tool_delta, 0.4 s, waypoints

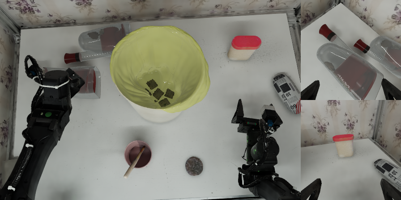R 317 884 214, 13 16 98, 99 3 -14, 96. L -319 844 287, -28 70 66, 74 -28 61, 96. Camera 1013, -3 97 26, 100 3 0

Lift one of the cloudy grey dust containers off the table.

L515489516530484468500
